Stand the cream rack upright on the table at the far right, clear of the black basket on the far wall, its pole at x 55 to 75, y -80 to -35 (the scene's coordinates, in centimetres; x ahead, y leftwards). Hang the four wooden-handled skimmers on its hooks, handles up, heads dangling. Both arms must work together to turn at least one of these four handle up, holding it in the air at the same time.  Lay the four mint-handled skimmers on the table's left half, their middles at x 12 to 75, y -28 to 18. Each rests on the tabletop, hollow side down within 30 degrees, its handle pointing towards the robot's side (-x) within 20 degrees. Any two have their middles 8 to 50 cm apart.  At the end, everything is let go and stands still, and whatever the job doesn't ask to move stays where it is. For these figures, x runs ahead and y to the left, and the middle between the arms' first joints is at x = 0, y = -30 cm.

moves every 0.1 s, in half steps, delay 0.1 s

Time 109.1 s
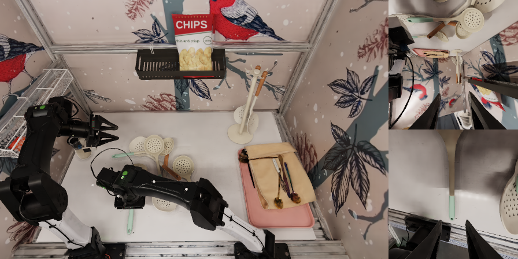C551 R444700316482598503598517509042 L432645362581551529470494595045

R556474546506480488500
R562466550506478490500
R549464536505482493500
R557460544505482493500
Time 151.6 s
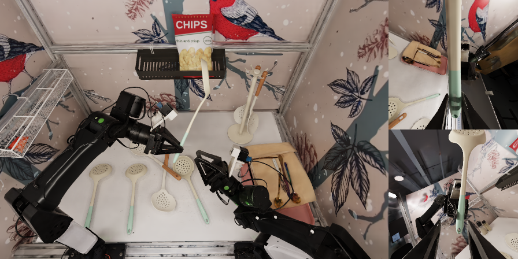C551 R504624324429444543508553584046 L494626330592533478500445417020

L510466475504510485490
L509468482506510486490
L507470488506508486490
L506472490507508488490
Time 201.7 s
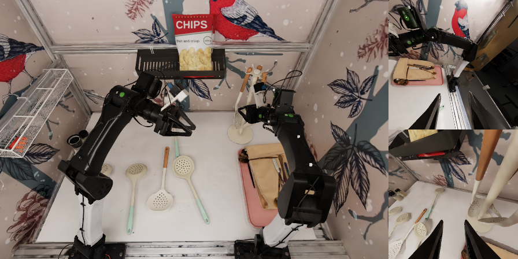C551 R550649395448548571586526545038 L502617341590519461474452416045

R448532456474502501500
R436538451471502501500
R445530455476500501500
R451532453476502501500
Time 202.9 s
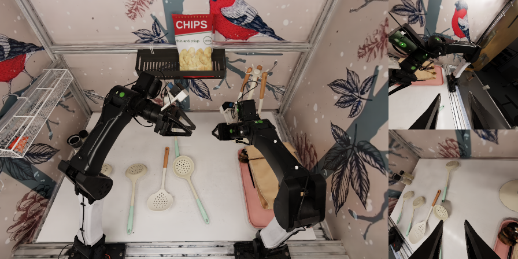C551 R523667376446571545584539538038 L502617341590519461474452416045

R472532433477504489500
R462540421473502486500
R470530432479502488500
R478530431479502488500
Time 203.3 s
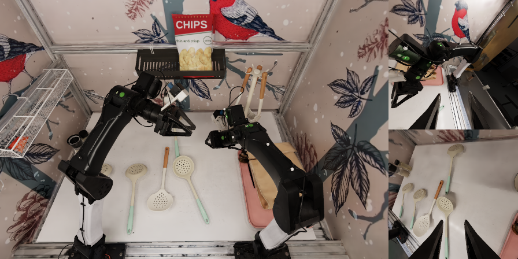C551 R516673367449578536585539536038 L502617341590519461474452416045

R485532427479502484500
R479536415476500483500
R483526428481500485500
R490528425481502483500
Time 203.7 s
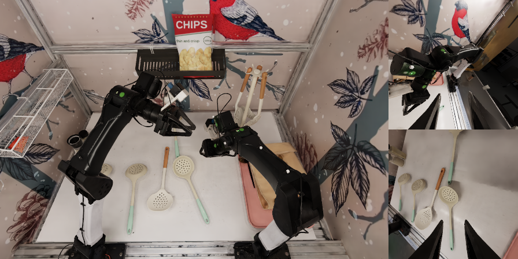C551 R511678357453584527586537534038 L502617341590519461474452416045

R495530420481504478500
R491534407480500476500
R497526424483502479500
R507526423484502477500
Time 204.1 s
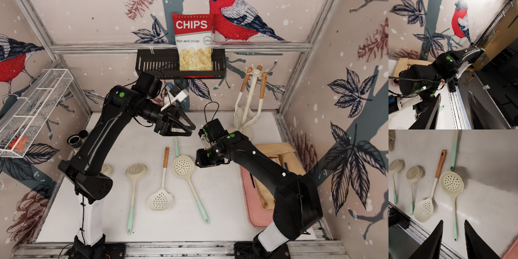C551 R507683347460590518588533534038 L502617341590519461474452416045

R513528421485502474500
R511532404483500470500
R513524421486500476500
R523522422489502472500
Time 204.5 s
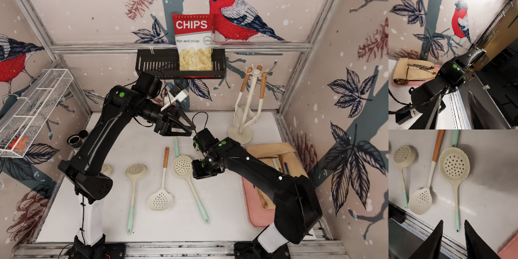C551 R505687335469594510590526535038 L502617341590519461474452416045

R531522421490500469500
R531524412491498467500
R530520423492498470500
R536516436495502471500
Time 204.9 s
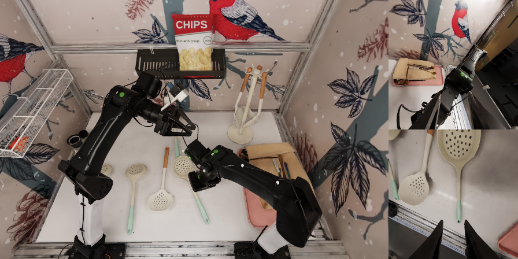C551 R506690324480598504591517537038 L502617341590519461474452416045

R539510448496502473500
R539508452499502474500
R537506458499500479500
R536506460499500480500
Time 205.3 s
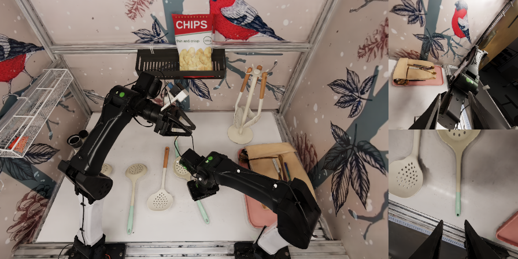C551 R508692318488599503592510538038 L502617341590519461474452416045

R534504466500500482500
R532502469500500482500
R530502470500500482500
R533502471500502482500
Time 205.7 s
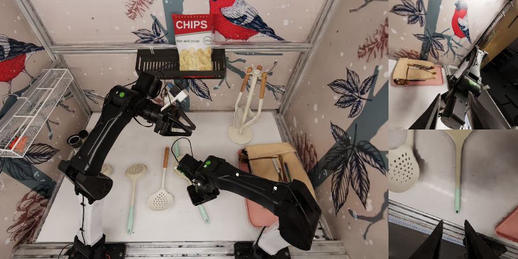C551 R509693315492600502592507539038 L502617341590519461474452416045

R532502474501502484500
R530502479499502485500
R528500484501502488500
R527498487501502488500
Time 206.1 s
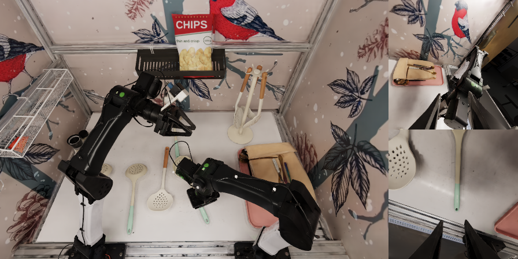C551 R509693314495600502592504539038 L502617341590519461474452416045

R525498488502500490500
R525498488502500490500
R522498490500500491500
R514498493499502494500
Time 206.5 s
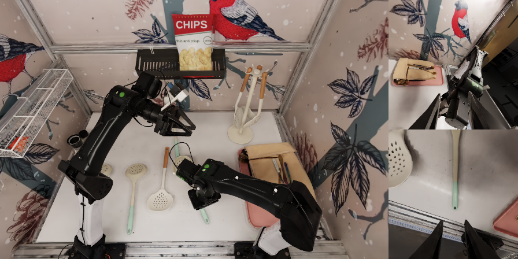C551 R511693312497600503592501539038 L502617341590519461474452416045

R507500497
hold
hold
hold
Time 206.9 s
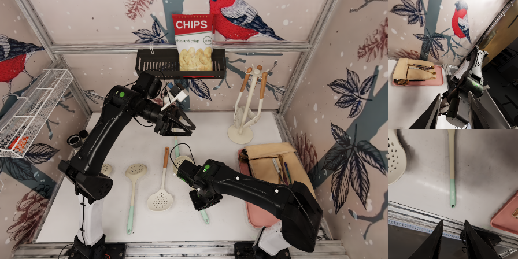C551 R513693312499600502592500538038 L502617341590519461474452416045

hold
R496530502504498498500
R493560503509498496500
R490576507511498495500
R483580515512500497500
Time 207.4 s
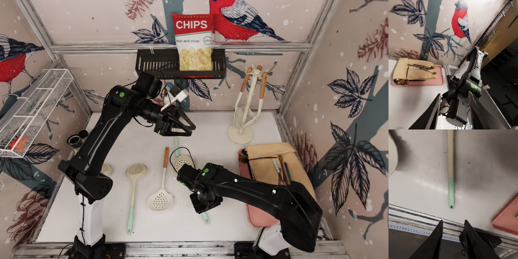C551 R514699310504600503591495540038 L502617341590519461474452416045

R479574521513502498500
R479566521511502499500
R480556519512502501500
R482546518508502503500
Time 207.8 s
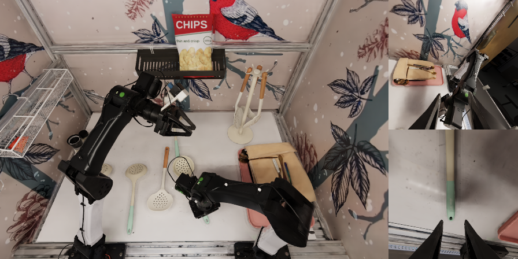C551 R513709311506600507591492540038 L502617341590519461474452416045

R485540516505502502500
R489536514
R493532512
R494530512
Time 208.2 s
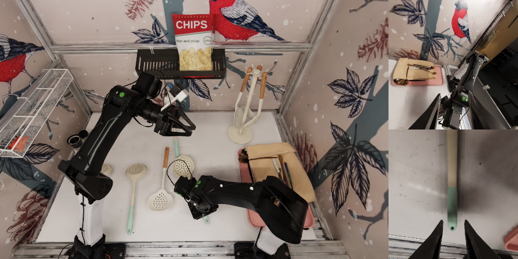C551 R512714312505599509592492539038 L502617341590519461474452416045

R494530512
R498530510
R500528509
R498520510
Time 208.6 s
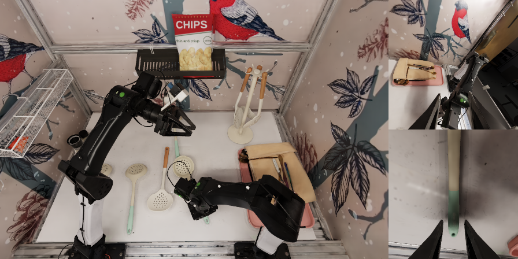C551 R512716312505599509592492539038 L502617341590519461474452416045

R498516510
R497514508
R499512507
R501512506
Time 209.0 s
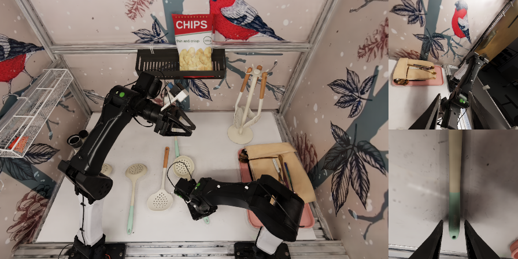C551 R512717313505599509592492539038 L502617341590519461474452416045

R502512508
R501510506
R500506504
hold
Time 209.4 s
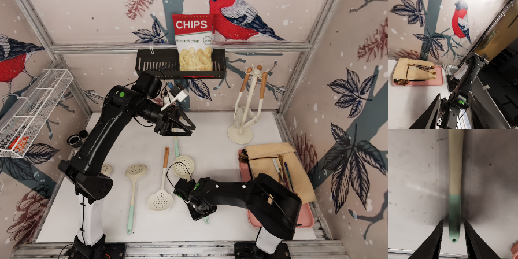C551 R512718313506599509592491539038 L502617341590519461474452416045

R500502504503500501462
R500502504503500501462
R501502502500500500482
R503500501500500500482
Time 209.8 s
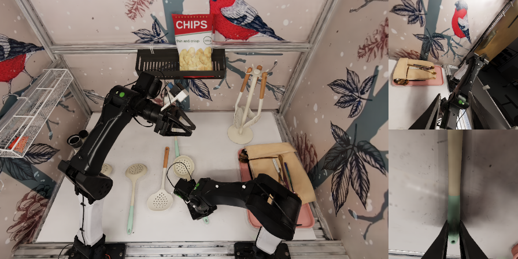C551 R511718313505599510592491539019 L502617341590519461474452416045

R503500501500500500482
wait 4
R502476499 L471504501491492504500
R503450501 L441508502482482509500
R499436503 L427506500480478510500
R496416502 L413492491484476508500
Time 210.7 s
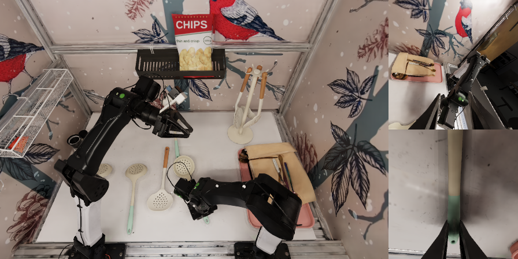C551 R512716313507599509592490539019 L496622342591520465482442420045

R492404502 L413488480486476507500
R494410501 L423498475481478507500
R495408498501498506490 L423512470475476508500
R496406497500498509490 L425522465473476509500
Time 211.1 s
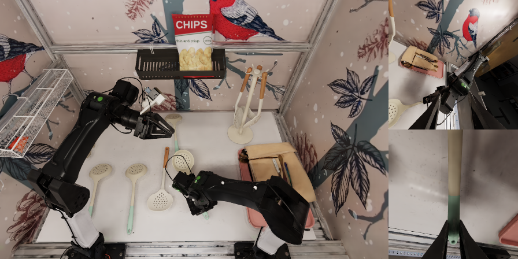C551 R511705314505599510592492539019 L483622341595521475494435424045

R494406496502496513490 L431520467477478507500
R486416498502496523490 L433522463478478506500
R478428495500494531490 L436530455476476505500
R474440497500494536490 L439536452472478507500
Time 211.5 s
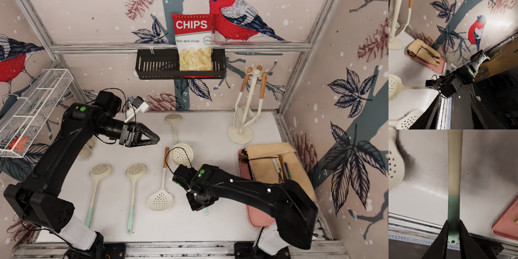C551 R510695315499599511592497539019 L472628336596521484506426433045

R466442499499494540490 L443536450473478504505
R460442499501492544490 L447540450475478503505
R455446499502492546490 L449550445470478503500
R450442502502490550490 L467530458479484503500
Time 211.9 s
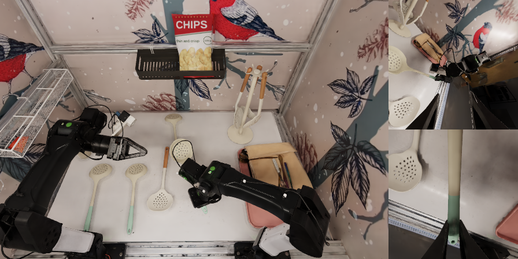C551 R508690315483598510591511539019 L463635329597522494515418445049

R447438501503490556490 L483510475487492502500
R442432504505490562490 L497502484494498501500
R437426504505488566490 L498502487494498501500
R433420504506486568490 L498502487494498501500
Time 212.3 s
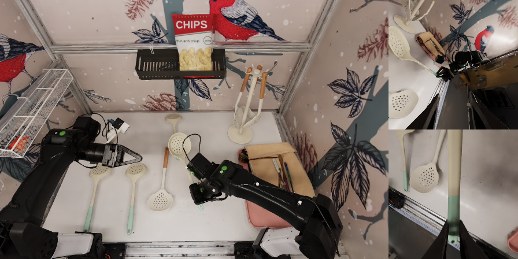C551 R504684316463592510587531540019 L461636328597522496517417448049

R431418504507486570490 L498502487494498501500
R430414503507486570490 L497500490
R430410503510486571490 L499500494
R429402505511486573490
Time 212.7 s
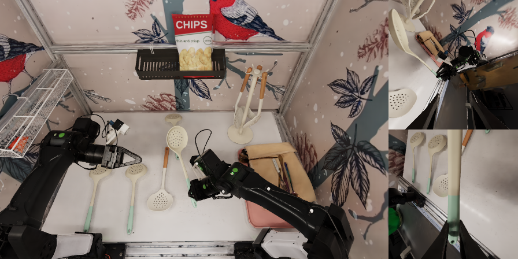C551 R499680317443582509577549541019 L461636327597522497517416449049

R431400504512486574490
R431394504510486575490
R433390504511486577490
R433384504512486576490
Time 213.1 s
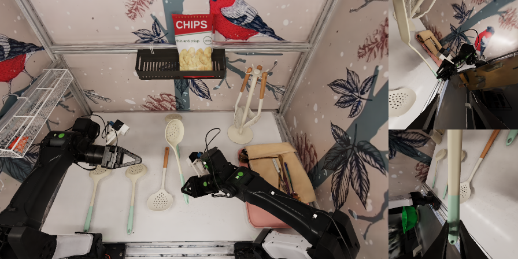C551 R491673319422562509559569541019 L461636326597522497518415450049

R437380504515486577490
R441374502516486579490
R443370501518486578490
R446368499518486578490
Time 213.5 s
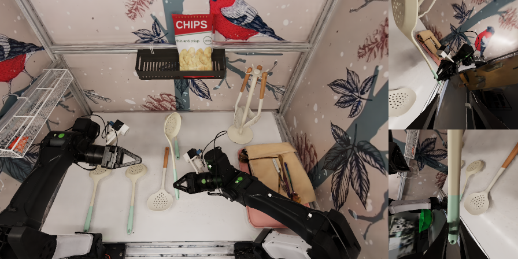C551 R485668320409541508541581541019 L461636326597522497518415450049

R447368501518486578490
R462390496516488561490
R469392491519488558490
R473390486521488557490
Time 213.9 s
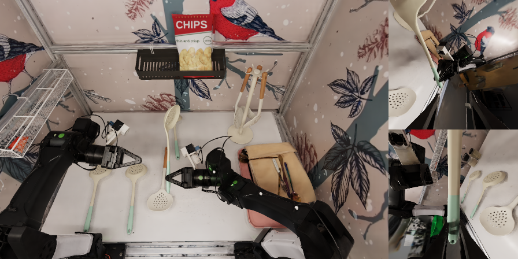C551 R478659324402515509517589542019 L461636326597522497518415450049

R472398484520488555490
R480416481518488542490
R485418478518488538490
R490418478518488538490
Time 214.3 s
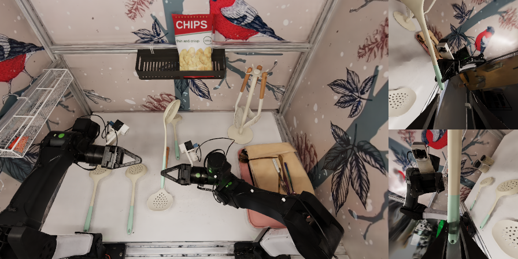C551 R474653325400499509503590543019 L461636326597522497518415450049

R487424477517488536490
R489430477517490534490
R490432476516490532490
R490430476517490534490
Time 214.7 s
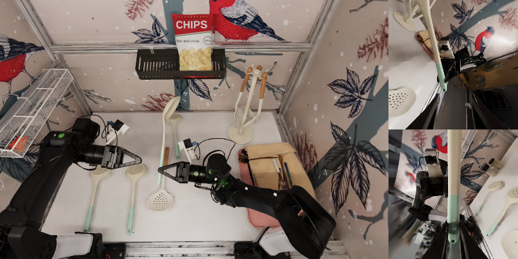C551 R472650325401489507493589544019 L461636326597522497518415450049

R493438477516492528490
R498444477516492523490
R502444477516494519490
R501448479515494517490
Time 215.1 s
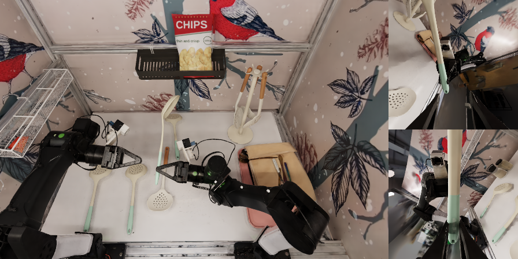C551 R471648325402484505488588545019 L461636326597522497518415450049

R501454479514494515490
R501456479513494514490
R500460482513496514490
R500468487510496511490
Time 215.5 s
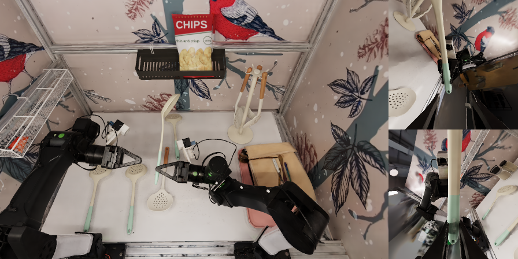C551 R471646324402481504485587547019 L461636326597522497518415450049

R502474490508498507490
R502482495504498505490
R501488497
R501490497
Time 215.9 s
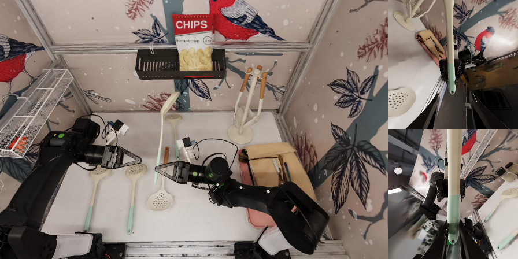C551 R471643323403477503482585549019 L461636326597522497518415450049

R501494497
hold
hold
hold
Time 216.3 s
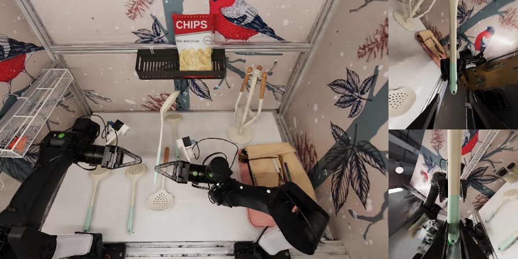C551 R471642323403476502480584550019 L461636326597522497518415450049

hold
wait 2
L523496516500500500493
L543492526500498500493
L555488536502496499495
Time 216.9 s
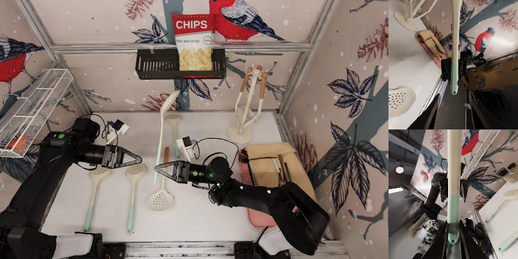C551 R471642323403476502480584550019 L463637327597523496518414452044

L553484541
L534482543504494498500
L531488536504494498500
L532494525504496498500
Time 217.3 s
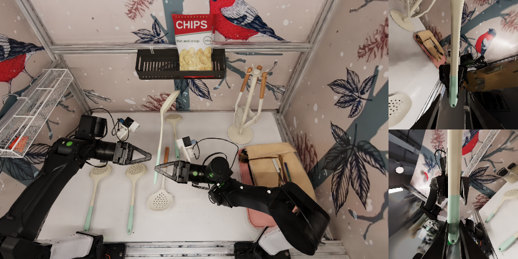C551 R471642323403476502480584550019 L469636329597522497518414453043

L534500519
L529496515506498499500
L525490515511496499500
L526490512511498499500
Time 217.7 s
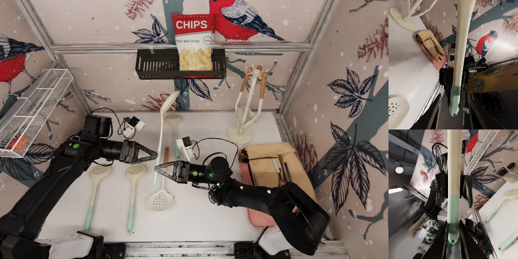C551 R471642323403477502481585550019 L473637331597523497519413455043

L525492510510498497500
L525492510510498497500
L519492511510498497500
L513488509510498497500
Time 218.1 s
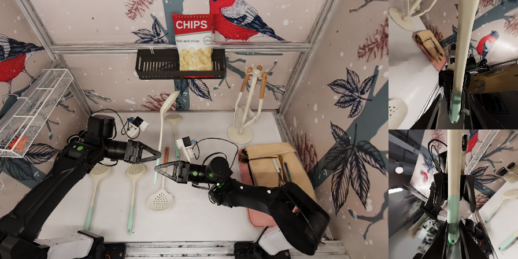C551 R471642323403477502481585550019 L475638331597523498520413455043

L509486509510498497500
L508488507510500497500
L507490505510500497500
L507490505510500497500
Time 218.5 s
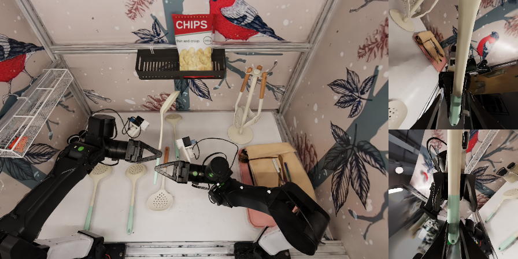C551 R471642323403477502481585550019 L476637332597523499520413455043

L506492504508500498500
L504494503
L503496501
hold
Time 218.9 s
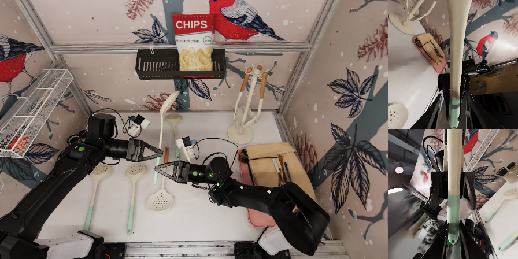C551 R471642323403477502481585550019 L477637333597522499519415452043

L500498500500500500460
L500500500500500500460
L499500498500500500479
L499498498500502500486
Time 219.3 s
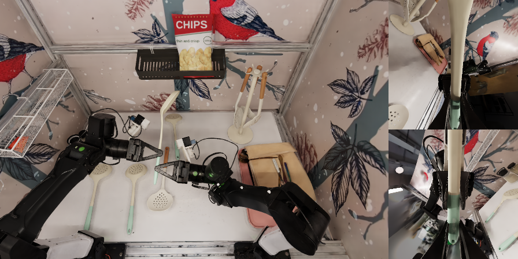C551 R471642323403477502481584550019 L477637333597522500519415452015

L499498498500502500486
L499498498500502500486
hold
hold
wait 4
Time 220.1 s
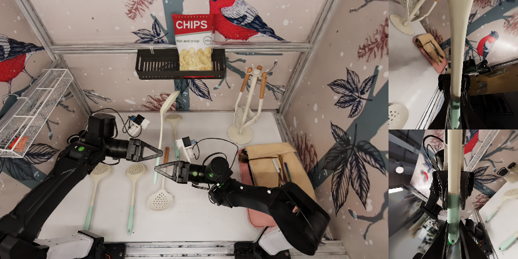C551 R471642322403477501480584550019 L477636332597523499520415452015

R500502504500502500528
R500502504500502500528
R500502504500502500523
R500502504 L502498504
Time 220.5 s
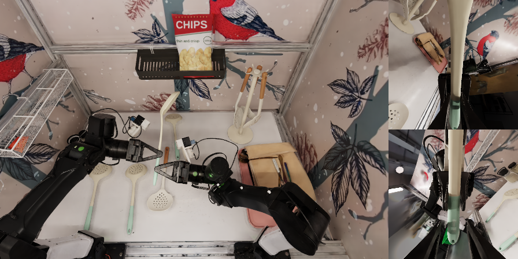C551 R471642322403477501480584550046 L477637332597523499520414452015

R500502504 L502496504
R500502504 L502496504
R524508504 L480492505
R549514501 L457490507503498501490
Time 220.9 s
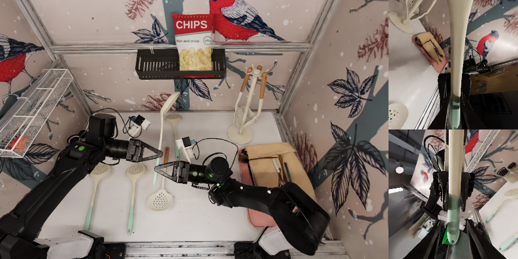C551 R471642322403476502480584550046 L477636332597523498519414452015

R556518506498500496500 L454506533500490509490
R550514511496500495500 L463528551495484518490
R535510512496498495500 L476548556489482523490
R504520527489500490500 L477560562487478528490
